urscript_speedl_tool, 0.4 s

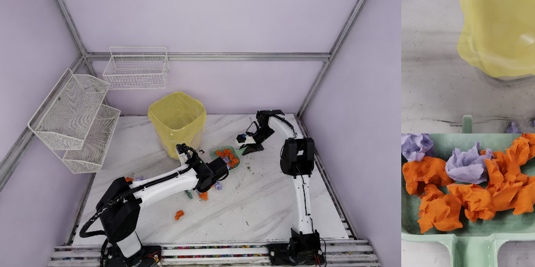R 227 844 579, -57 80 -19, -32 -1 95, 24. L -64 719 418, -44 59 68, 86 6 51, 8. Camera 893, 1 77 63, 100 -1 0

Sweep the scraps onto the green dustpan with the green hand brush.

speedl(in_tool([0.001, 0.001, 0.000, -0.01, 0.00, 0.00]), a=5) # right
rq_move(255) # right
speedl(in_tool([0.001, 0.019, 0.024, 0.00, 0.07, -0.07]), a=5) # left
rq_move(255) # left
